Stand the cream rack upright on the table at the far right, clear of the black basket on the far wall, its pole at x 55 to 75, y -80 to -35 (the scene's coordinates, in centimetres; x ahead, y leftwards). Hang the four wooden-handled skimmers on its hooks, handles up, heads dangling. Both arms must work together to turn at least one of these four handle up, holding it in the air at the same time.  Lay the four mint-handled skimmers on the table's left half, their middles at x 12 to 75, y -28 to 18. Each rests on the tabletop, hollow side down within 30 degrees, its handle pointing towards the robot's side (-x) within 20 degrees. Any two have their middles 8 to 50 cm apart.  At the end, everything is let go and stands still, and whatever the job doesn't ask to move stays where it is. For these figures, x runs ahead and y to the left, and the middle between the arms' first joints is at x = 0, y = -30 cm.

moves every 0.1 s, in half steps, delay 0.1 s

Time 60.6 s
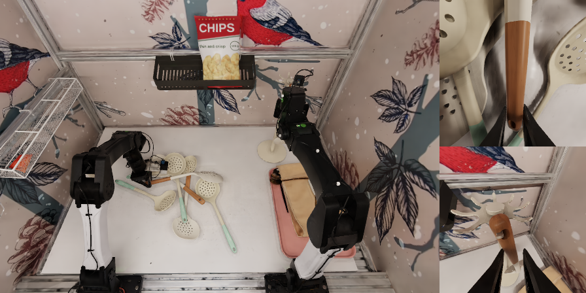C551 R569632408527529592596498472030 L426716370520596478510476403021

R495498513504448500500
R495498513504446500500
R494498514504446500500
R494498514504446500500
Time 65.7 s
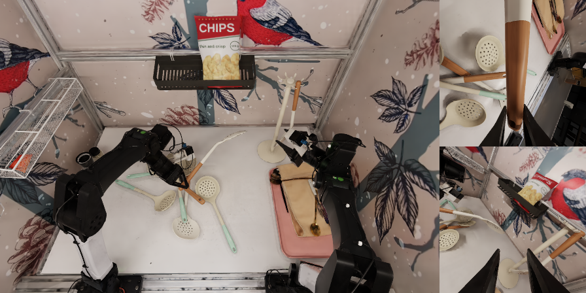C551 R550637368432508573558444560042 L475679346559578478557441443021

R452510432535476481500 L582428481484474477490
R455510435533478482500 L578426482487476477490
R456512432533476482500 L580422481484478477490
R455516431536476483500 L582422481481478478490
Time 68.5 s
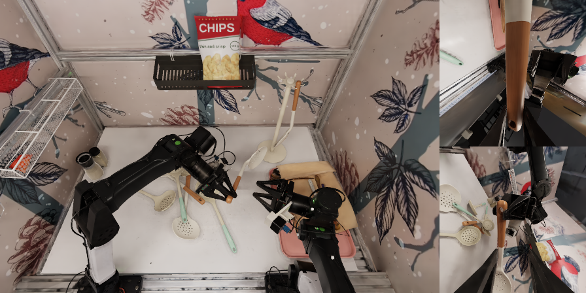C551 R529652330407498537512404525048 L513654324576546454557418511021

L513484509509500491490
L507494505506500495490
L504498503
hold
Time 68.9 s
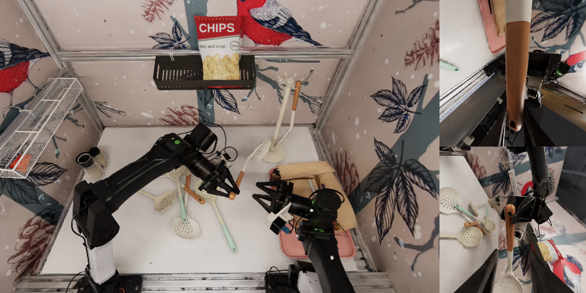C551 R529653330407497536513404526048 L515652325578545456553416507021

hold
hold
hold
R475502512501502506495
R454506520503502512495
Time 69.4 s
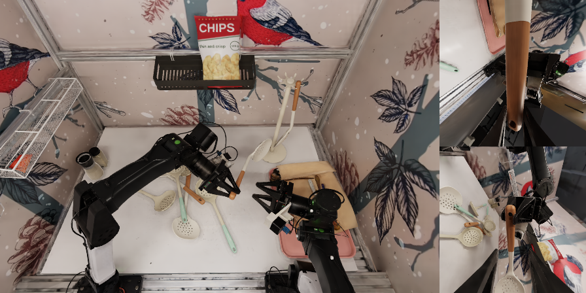C551 R528653330407497536513404525046 L515652325578545456553415507021

R446506526507504514500
R459502535507512514500
R482488531511514510500
R487476524513512509500
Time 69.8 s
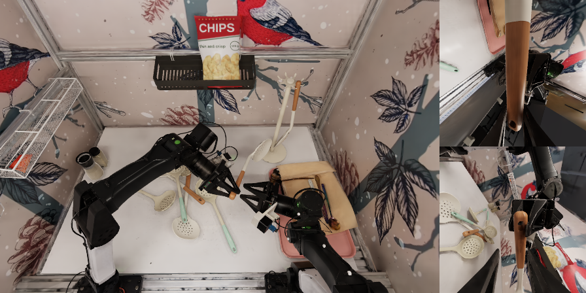C551 R518657332406492534518406528043 L515652325578545456553415507021

R488478521512510506500
R482484518506506504500
R485486519505506502500
R487484520507506501500
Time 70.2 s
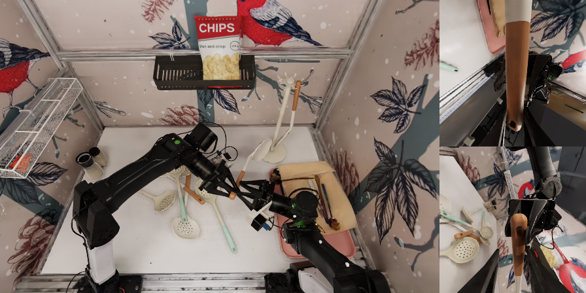C551 R516656334407490536521406527043 L515652325578545456553415507021

R485482520509506500500
R485480520509504500500
R487478520509504500500
R493482517509504500500
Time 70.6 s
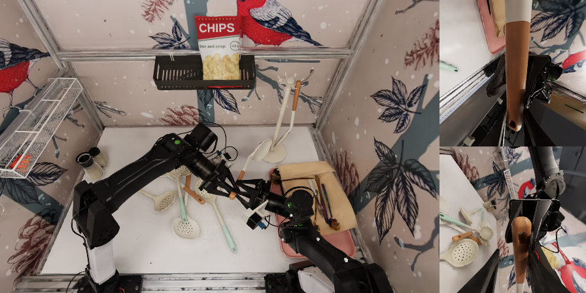C551 R513656335408490537521406527043 L515652325578545456553415507021

R497482512509504500500
R499482512509504500500
R501482511509502500500
R500482509509502500500
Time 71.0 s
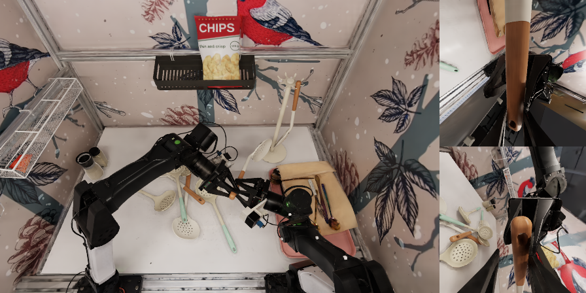C551 R513656336408490538521406527043 L515652325578545456553415507021

R500482509509502500500
R499484507509502500500
R500490504506500499500
R501496502
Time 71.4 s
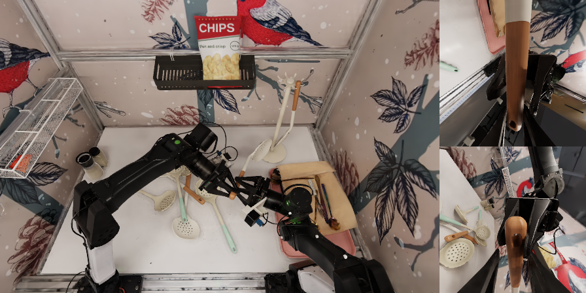C551 R513654336408489538522405524043 L515652325578545456553415507021

hold
hold
R500500500500500500460
R499500498500500500460
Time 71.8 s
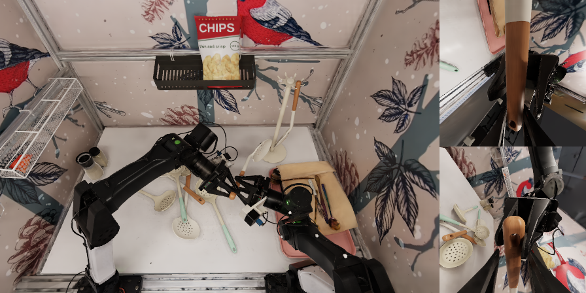C551 R513654337408488538521405522022 L515653325578545456553416507021

R499500498500500500478
R500500500500500500481
R500500500500500500481
R500500500500500500481
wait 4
L499500498500500500525
L500500500500500500525
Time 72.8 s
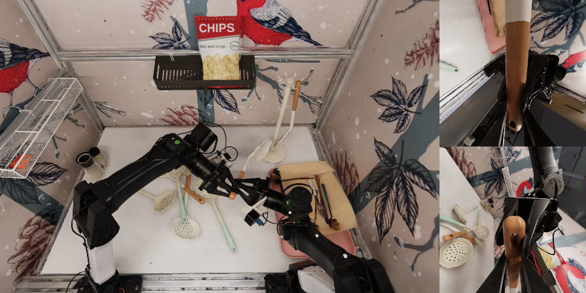C551 R513654337408488538521405523019 L515653325578545456553415507024

L499500498500500500521
hold
hold
hold
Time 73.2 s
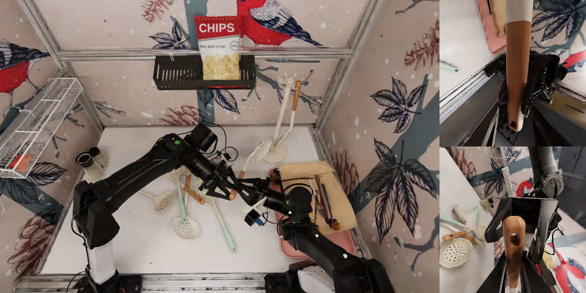C551 R513654337408488538521405523019 L515653325577545456553416507045

R521500492 L479486512
R541502484498500501490 L460474524
R544476499487508506490 L442470537500498504500
R532456511474510510490 L431474551499494507500
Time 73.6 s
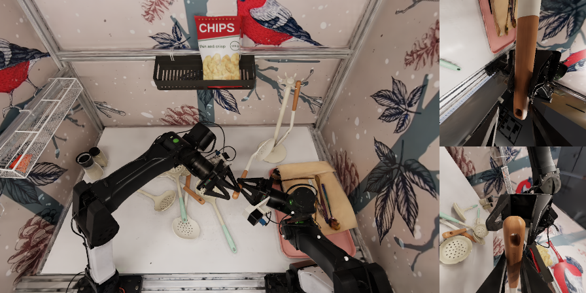C551 R518652337410488541523405521019 L511649327578546457553415505045

R514458515472508511490 L445496538494496510500
R513450531466512512490 L452538534491490522500
R516456541459518516490 L457562539492484530500
R516462541460520515490 L462564541494482529500
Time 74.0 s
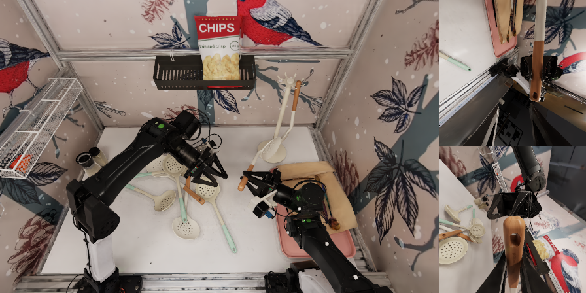C551 R520643340412488546529409531019 L503648333578550462556418506045

R516458543460522515490 L455570550496476533500
R520458546459524516490 L448572558497472535500
R517462540462522514490 L453562554498472532500
R517460540463522516490 L449560556500470533500
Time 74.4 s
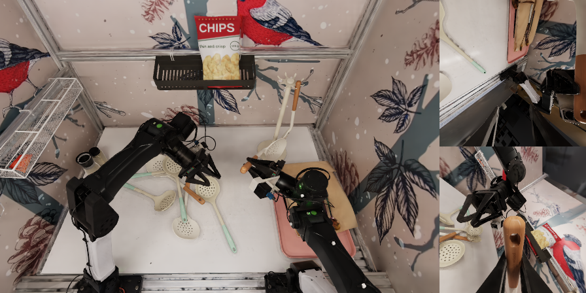C551 R522634347418490557538417541019 L497658340573562470567427513045

R517464540461522516490 L445558556500470533500
R516468537465520515490 L447550550501472530500
R516468541464522517490 L438546552501470530500
R516472543462524518490 L434546552502468532500
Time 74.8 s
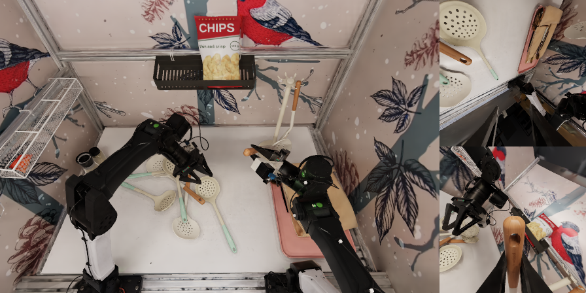C551 R525627352425493565548426547019 L490666347566572479575437520045

R515478540466522517490 L438540546502470528500
R518476538466524517490 L431540546503468530500
R521476539464526517490 L427538546506466530500
R517480536468524516490 L433528541505468529500
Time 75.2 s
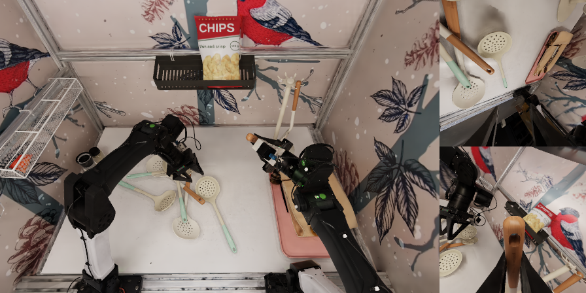C551 R527622358433498574559438552019 L481674353557581487580448530045

R520482537468526517490 L427526542507466528500
R521486539467528518490 L422528542506466530500
R519488535470524517490 L424526537504468527500
R519486535471526518490 L421526538505466529496
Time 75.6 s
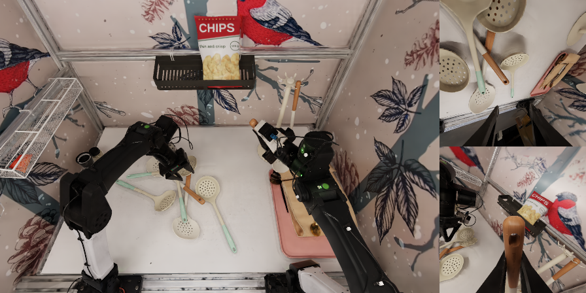C551 R529617363442505581569450552019 L471679359546589496582459539045

R521490534471528518490 L415526536506464530500
R517492532475526517490 L422522531505468529500
R520494532476528518490 L415520530507466528500
R524498535474532519490 L410520530508464530500
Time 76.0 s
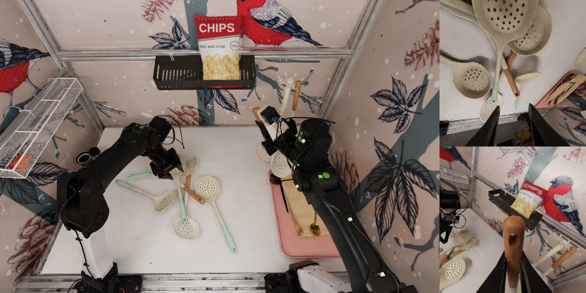C551 R532616368452511587579461548019 L461684363535594503581468549042

R520498532477528518490 L416518525507466528500
R522500532477530518490 L412514525508464530500
R525504533477532518490 L405514524507464532500
R520504528481530516490 L412512520505466529500
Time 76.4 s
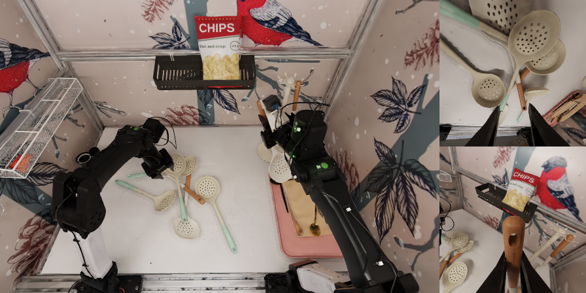C551 R535616374464519591587472540019 L449688366521597509577478560042

R522508532482532518490 L405512519506464530500
R524512531480536519490 L401512515507464532500
R521510530484532517490 L411510510508466530500
R523512529486534518490 L404506509509464531500
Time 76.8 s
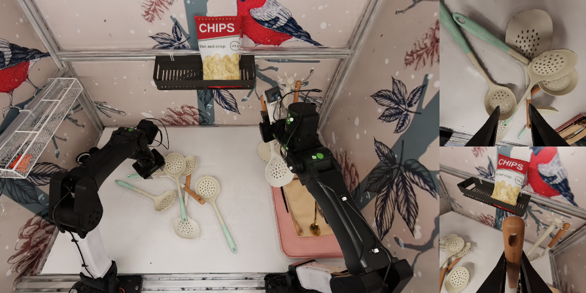C551 R537617379477526594594481529019 L437692368506599512571487570042

R526518530486538518490 L400502508509464533500
R522514527488534517490 L408500507508466530500
R523518529490538516490 L402500503509464531500
R525522528490540516490 L397500499508462534500
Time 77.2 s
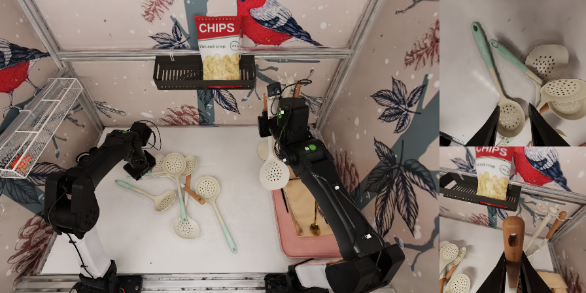C551 R540621383490532594598489514019 L426694369492599515562493578042

R523518524494536514490 L408496498509466531500
R525522524494538514490 L403494496509466533495
R527524525494542514490 L398492491511464537495
R523518520497538512490 L408490489509468533500
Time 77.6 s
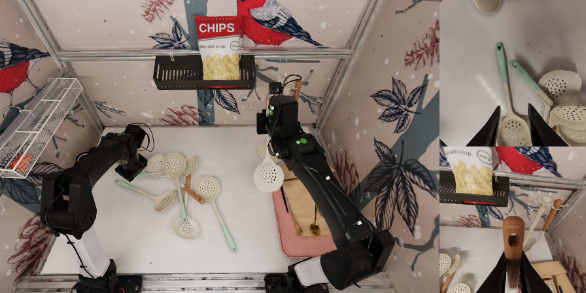C551 R543626387505537593600494497019 L414695368477596515551499586037

R526522525499544512490 L432488493508476525500
R531528527499550512490 L459486498506484517500
R536518538503550510490 L473486500503488512500
R539510539503544507490 L478488495503490510500
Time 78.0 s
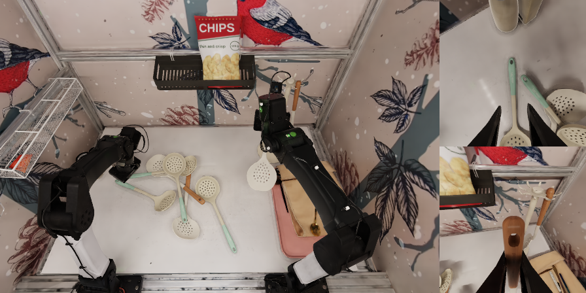C551 R546630392522540589597497477019 L408695368469594515546501589037

R538500533504538505490 L480488496502490508500
R532492520504528503490 L480488496502492508500
R528492517504524503490 L482490495501492506500
R525496515503520501490 L487490495502494504500
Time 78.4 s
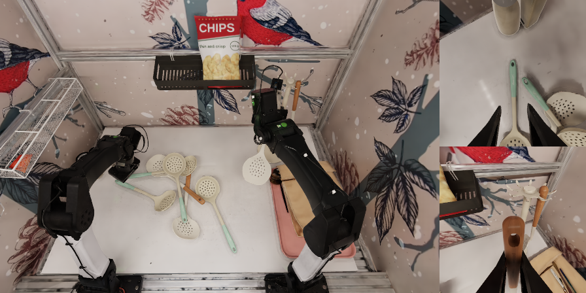C551 R549631396532539586594499466019 L407695368466593515544501590037

R526500516501520502490 L492492497
R526504516500518500490 L497492499
R524504517500518500490
R523502516500516500490
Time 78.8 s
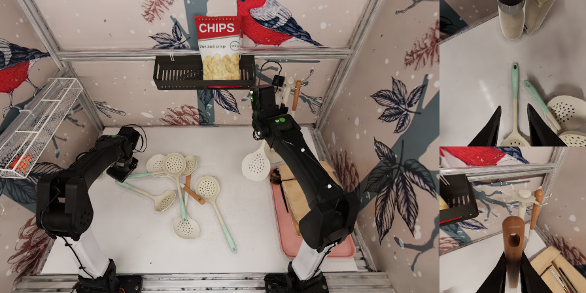C551 R551630399538539584591499459019 L405694367464592515542501591037

R523500516500516500490
R520502510500514500490
R518504505500510500490
R513506500500508500490
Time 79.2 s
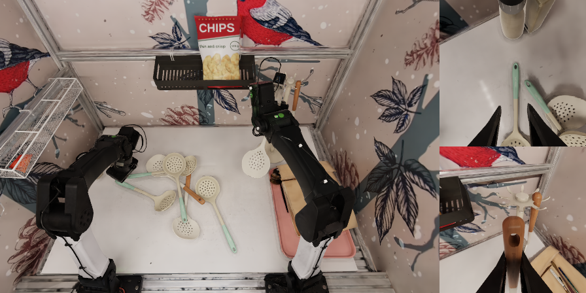C551 R552630401541539583590499456019 L405694367464592515542501591037

R512504501500508500490
R512504501500508500490
R510504502500506500490
R508502503
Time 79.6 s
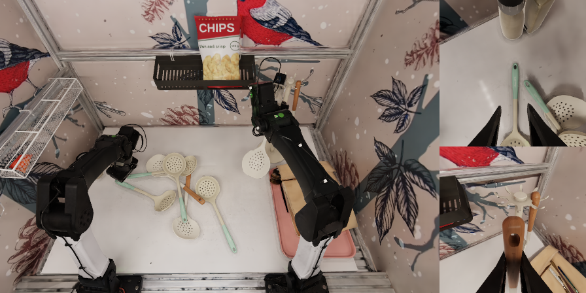C551 R553630401542539582589499454019 L405693367464592515542501591037

R505502502
hold
hold
hold
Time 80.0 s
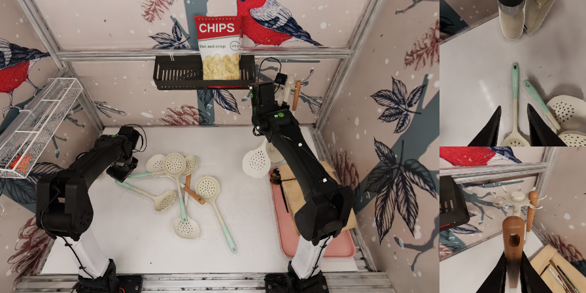C551 R554630401544539581588499453019 L405693367464592515542501591037

hold
R504492503498500496490 L512530497502500499500
R509486505499500494490 L522558496504500500500
R512484506497500493490 L530580492507500501500
R514488506496500491490 L532590493509500500500
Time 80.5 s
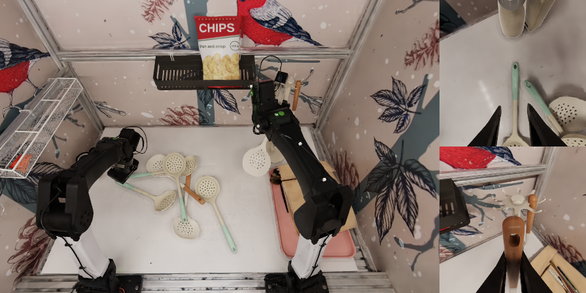C551 R554628402544538581588499452019 L406699366464592515541501591037

R513492509494500492490 L530590503513498500500
R509500509494500492490 L522580509514496502500
R507506510494500492490 L506582517512496501500
R507510510495500494490 L492586520506498504500
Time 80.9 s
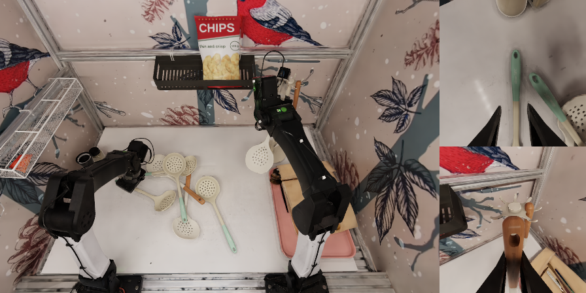C551 R556627404546538580587497451019 L410709366466592520541495591037

R506508508496500495490 L486574513
R508506507 L489554505
R507506510496502497490 L491532500
R508506512 L493526495
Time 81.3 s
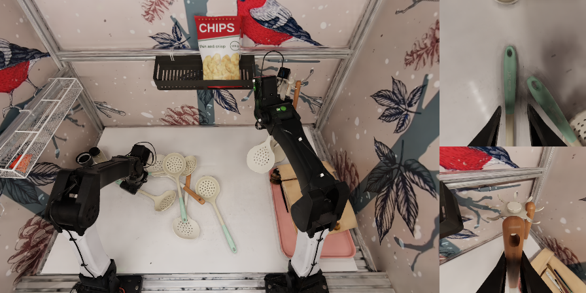C551 R557628405548538579587496450019 L410715369466591523541492591037

R507510514498502496490 L493528490495500504500
R508514512500502496490 L492528488494500505500
R507512514504500494490 L493526486493500503500
R507512519510498493490 L495520489495500503500
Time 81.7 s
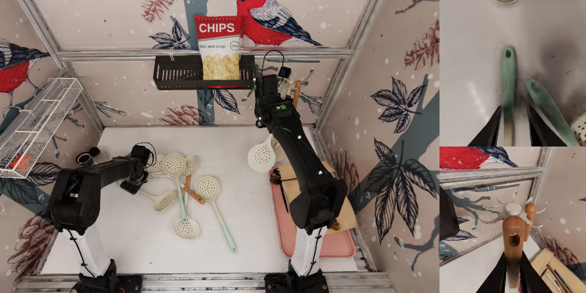C551 R559628407549537579586496448019 L410718368465591522541494591037

R508514521513496489490 L497508495
R509502518519496489490 L498504496
R509486514524496490490 L500504496
R507484505518496491490 L500504496
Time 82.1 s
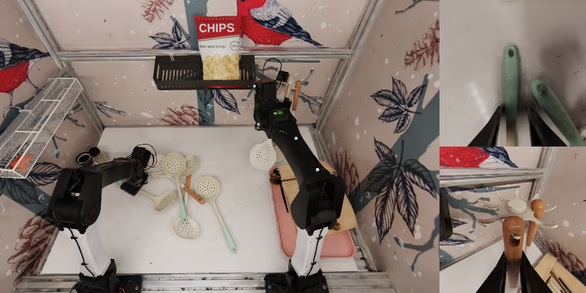C551 R560633411551530581585495448019 L409718368464591522541494591037

R508486507518496491490 L500504496
R510488506520496490490 L500504496
R508488503516496492490 L500504496
R508490503517496490490 L500504496
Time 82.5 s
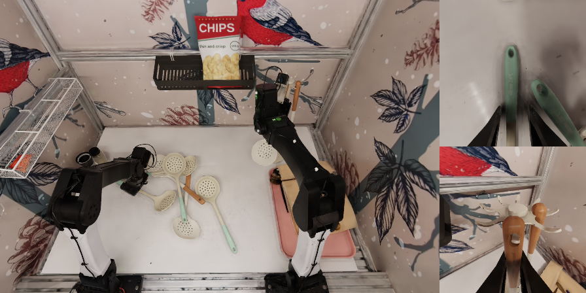C551 R561633413551521583586497448019 L409718368464591522541494591037

R509494505519496489490 L500504496
R508494503515496490490 L500504496
R506494499510496493490 L500504496
R505496496504496494490 L500504496
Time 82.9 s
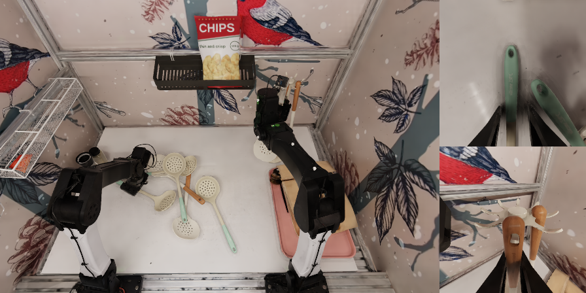C551 R562633414551514585586498448019 L409718368464591522541494591037

R502496495502496495490 L500504496
R502496495 L500504496
R501496493 L500504496
R501496493 L500504496
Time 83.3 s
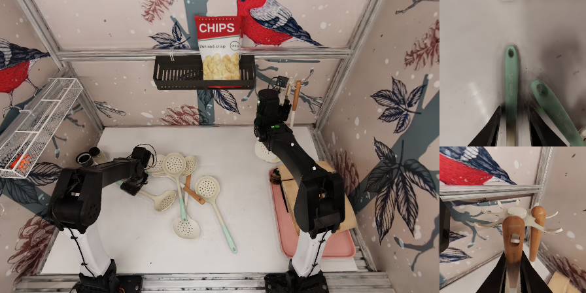C551 R562633415551511585586498448019 L409718368464591522541494591037

R499496494 L500504496
R500496496 L500504496
R498496496 L500504496
R499496498 L500504496
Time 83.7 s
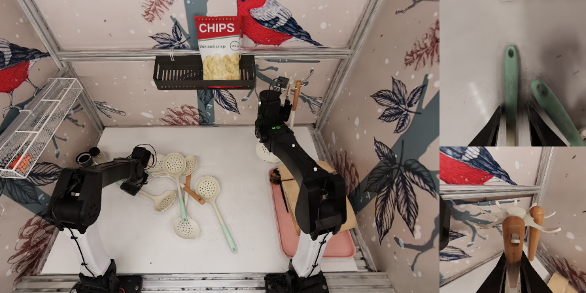C551 R562633414551512585586496449019 L409718368464591522541494591037

R497496499 L500504496
R497496499 L500504496
R497496499 L500504496
R497496499 L500504496
R497496499 L500504496
R497496499 L500504496
L500504496
L500504496
R500498500501500502514 L500504496497500499463
R500496500501500502511 L500504496497500499463
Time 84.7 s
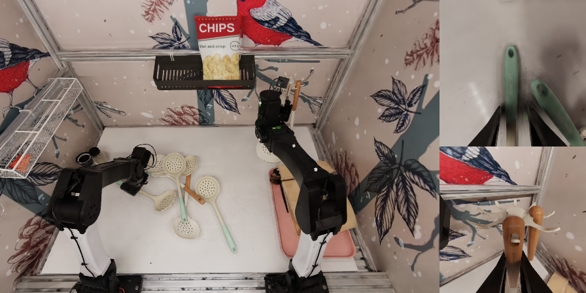C551 R562633414551512585586496449020 L409718367463590521541495591016

R500496500501500502510 L504502500499500498485
L504502500499500498486
L504502500499500498486
L504502500499500498486
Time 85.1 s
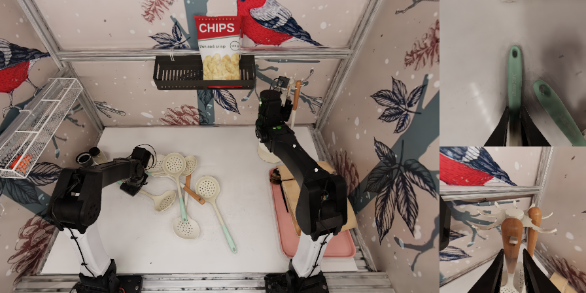C551 R562632414551512585586497449030 L409718367463590521541495591015

R505500497502488499500 L504502500
R511500495504476500500 L504502500
R516502492504466498500
R519500493504462498500
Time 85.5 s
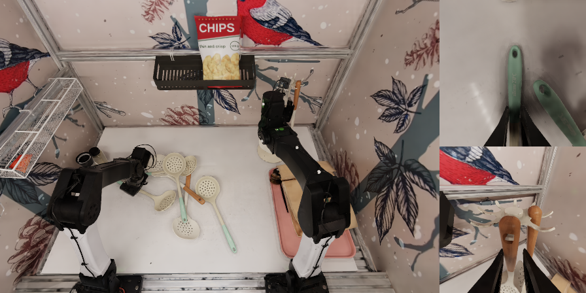C551 R563632413545512588589498455030 L409718367463590521541495591015

R513500500504458498500
R509502505503454496500
R503504507503452496500
R502506508503452496500 L504502500
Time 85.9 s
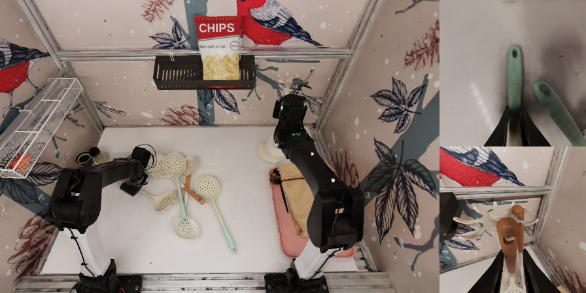C551 R569632412528512595596499472030 L409718367463590521541495591015

R500506509503452496500
R497506508503452496500
R498506510503452496500
R496506511503452496500
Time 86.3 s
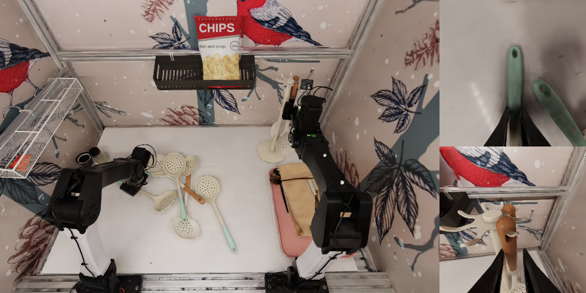C551 R572631413505512599600501494030 L409718367463590521541495591015

R495506513505452496500
R493506519505454496500
R490508520502462495500
R490516525502464495500
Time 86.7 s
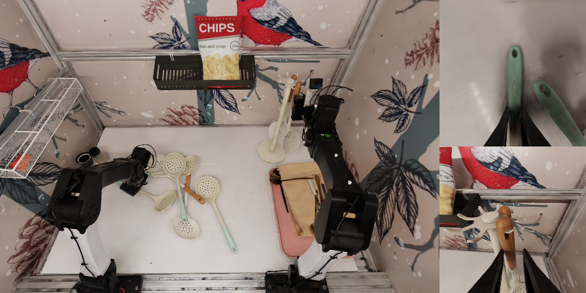C551 R574630413489510599599502511030 L409718367463590521541495591015

R491522527500462496500
R494528525498468496500
R494532520496478497500
R494532514496486497500
